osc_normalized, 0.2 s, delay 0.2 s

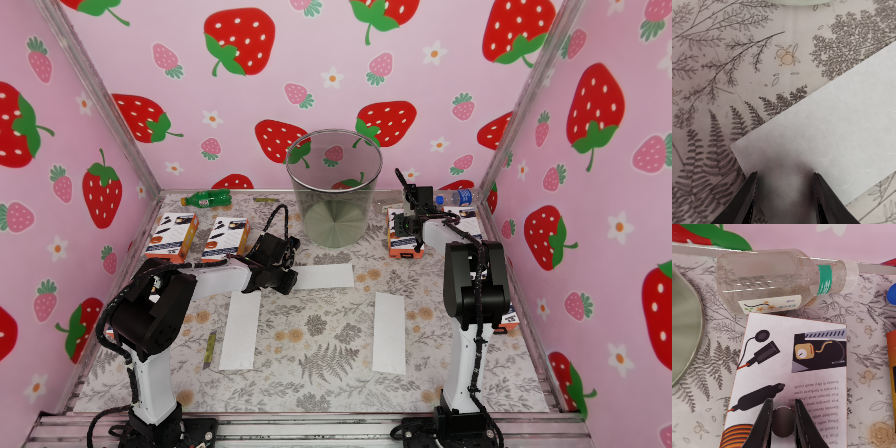R 547 -274 76, 65 5 -76, 7 -100 0, 18. L 392 81 19, 44 -25 -86, -49 -87 0, 42. Camera -116 -57 885, 63 0 -77, -1 -100 0

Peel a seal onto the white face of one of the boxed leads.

[-0.008, 0.002, -0.053, 0.003, 0.018, 0.002, 0.73, 0.000, 0.000, 0.000, 0.000, 0.000, 0.000, 0.11]
